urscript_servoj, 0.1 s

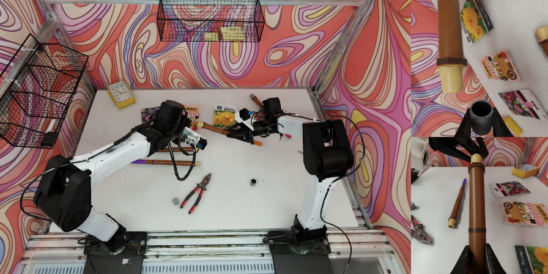R joints 9 114 70 -18 -71 -61, 375 -86 126, 1 96 -29, 100 -1 1, 19. L joints -34 88 61 -13 -10 100, 380 80 180, 72 -29 -63, -45 50 -74, 21. Camera -144 14 854, 57 -1 -82, -1 -100 1
servoj([0.1640, 1.9924, 1.2146, -0.3151, -1.2385, -1.0722]) # right
rq_move(204) # right
servoj([-0.6010, 1.5280, 1.0621, -0.2201, -0.1711, 1.7463]) # left
rq_move(198) # left

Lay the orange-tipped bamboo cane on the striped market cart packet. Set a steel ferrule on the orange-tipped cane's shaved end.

rq_move(255) # right
servoj([-0.6273, 1.5256, 1.0568, -0.1277, -0.1914, 1.7068]) # left
rq_move(255) # left
